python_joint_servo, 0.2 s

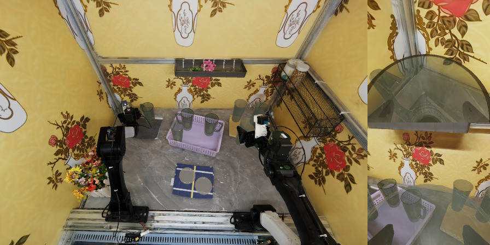R joints 3 51 43 -4 -15 -2, 336 -245 306, 93 31 -20, 31 -95 -1, 80. L joints 5 126 74 37 -24 -5, 583 442 119, 83 50 -25, 51 -86 -2, 80. Camera -120 16 883, 63 4 -78, 6 -100 -1
right.servo_j([0.054, 0.890, 0.755, -0.070, -0.257, -0.040])
right.gripper.move(0.080)
left.servo_j([0.095, 2.195, 1.286, 0.645, -0.413, -0.095])
left.gripper.move(0.080)

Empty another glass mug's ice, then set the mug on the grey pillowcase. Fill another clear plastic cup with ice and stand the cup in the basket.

right.gripper.move(0.079)
left.servo_j([0.105, 2.219, 1.297, 0.646, -0.415, -0.111])
left.gripper.move(0.067)
